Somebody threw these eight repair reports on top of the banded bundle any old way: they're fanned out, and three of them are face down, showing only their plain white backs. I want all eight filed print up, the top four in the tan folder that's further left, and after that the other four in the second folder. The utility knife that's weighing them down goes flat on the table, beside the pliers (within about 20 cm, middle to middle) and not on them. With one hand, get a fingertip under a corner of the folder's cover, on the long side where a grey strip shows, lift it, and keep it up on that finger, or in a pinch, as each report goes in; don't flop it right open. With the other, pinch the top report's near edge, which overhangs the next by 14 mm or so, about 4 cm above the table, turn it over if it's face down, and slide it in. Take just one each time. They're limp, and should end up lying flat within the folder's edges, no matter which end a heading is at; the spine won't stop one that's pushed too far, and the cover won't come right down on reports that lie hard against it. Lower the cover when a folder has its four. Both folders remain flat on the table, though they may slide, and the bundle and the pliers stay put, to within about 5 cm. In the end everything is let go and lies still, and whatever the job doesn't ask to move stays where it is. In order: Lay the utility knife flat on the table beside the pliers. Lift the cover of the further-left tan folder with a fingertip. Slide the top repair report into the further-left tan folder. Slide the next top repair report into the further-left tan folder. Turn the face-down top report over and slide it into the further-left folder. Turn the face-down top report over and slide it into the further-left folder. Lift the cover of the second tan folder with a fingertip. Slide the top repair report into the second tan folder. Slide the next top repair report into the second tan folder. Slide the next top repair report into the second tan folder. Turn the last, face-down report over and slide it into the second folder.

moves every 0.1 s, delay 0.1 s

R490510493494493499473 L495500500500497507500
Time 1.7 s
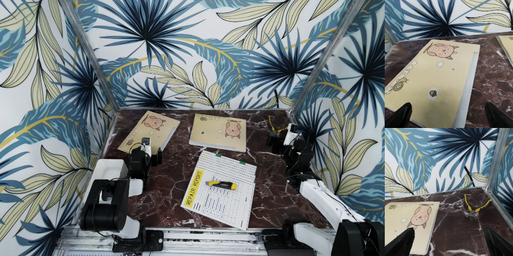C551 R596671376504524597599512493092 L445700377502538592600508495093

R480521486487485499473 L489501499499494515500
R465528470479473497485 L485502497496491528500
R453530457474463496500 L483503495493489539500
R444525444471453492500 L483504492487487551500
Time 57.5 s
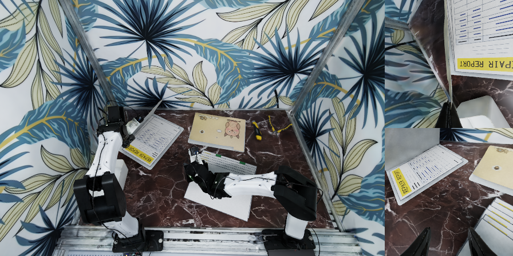C551 R496697352464553576592506540049 L417680379474584548569551449002

R573494436521491424500
R576496437519492427500
R571496443514495434500
R563491449512497442500
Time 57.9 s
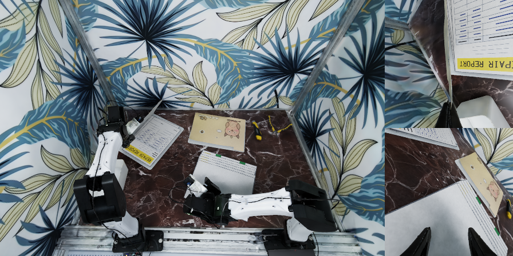C551 R511697328489556582564441549049 L417680379474584548569551449002

R545495452510499453500
R537502451509499459500
R521514459510501473500
R508522467510502485500
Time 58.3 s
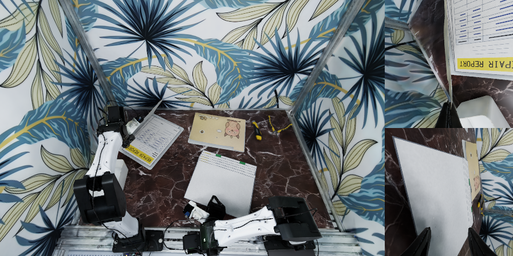C551 R518700310507552585529417548049 L417680379474584548569551449002

R505526487509506490500
R506525502508508491500
R510512513507509491500
R512502518505508492500
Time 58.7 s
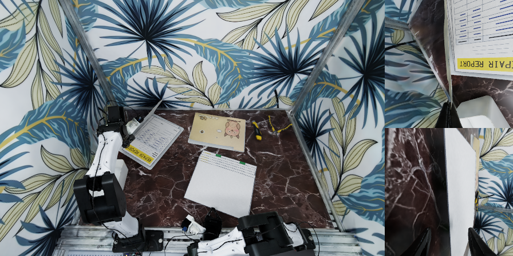C551 R518712304514546588521412542049 L417680379474584548569551449002

R513493520504507493500
R513490518504505493500
R510490511504503493500
R508490506504501493500
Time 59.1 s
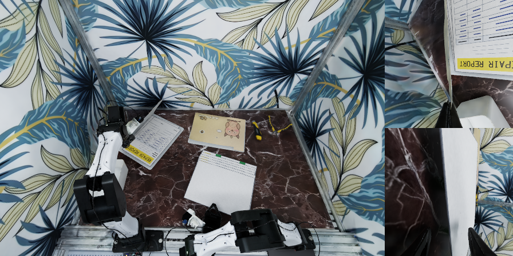C551 R520714309521545587523411540049 L417680379474584548569551449002

R507490504504500493500
R507490504504500493500
R507490503504500493500
R506491503503500494500
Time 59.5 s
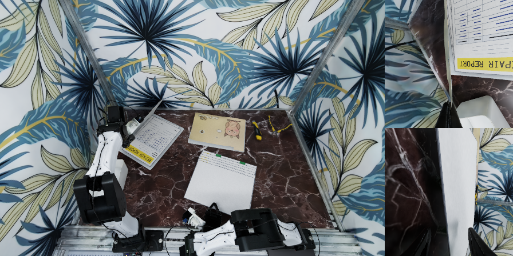C551 R520713309522544587522411539049 L417680379474584548569551449002

R505492503503499494500
R504493503502499496500
R503495502502499497500
R502497501
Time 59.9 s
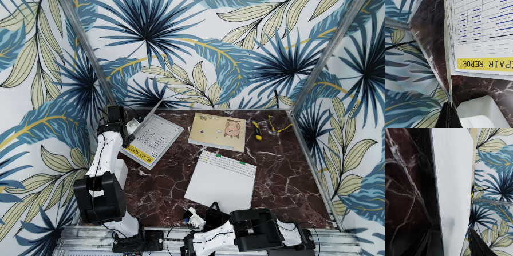C551 R521711310524541588519409537049 L417680379474584548569551449002

hold
hold
hold
hold
